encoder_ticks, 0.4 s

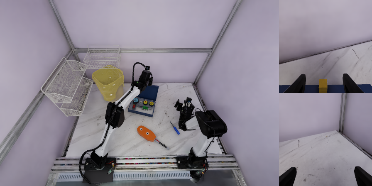R joints 4 104 25 69 25 7, 421 -334 113, 93 -33 -15, -34 -94 -4, 93. L joints -33 137 134 -26 -15 -9, 584 -28 229, 84 -26 -48, -28 -96 1, 55. Camera -128 64 901, 64 -2 -77, -2 -100 2
2099,3233,2334,2834,2329,2123,93,1672,3611,3569,1752,1880,1949,55

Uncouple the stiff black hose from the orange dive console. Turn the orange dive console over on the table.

2114,3138,2253,2781,2275,2099,93,1676,3512,3379,1823,1948,2014,55
